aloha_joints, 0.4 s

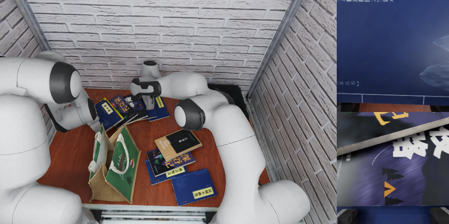R joints 21 65 13 -64 -2 128 -41, 654 89 29, -8 16 -98, 92 40 -2, 78. L joints -8 31 11 -135 -28 166 121, 492 365 17, 3 -1 -100, -75 -67 -1, 78. Camera -115 -40 891, 63 -1 -78, 1 -100 3
[-0.146, 0.544, 0.198, -2.355, -0.481, 2.891, 2.117, 1.00, 0.362, 1.133, 0.226, -1.113, -0.033, 2.228, -0.709, 1.00]

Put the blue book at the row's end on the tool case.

[-0.224, 0.577, 0.223, -2.281, -0.452, 2.833, 2.042, 1.00, 0.362, 1.133, 0.226, -1.113, -0.033, 2.228, -0.708, 1.00]
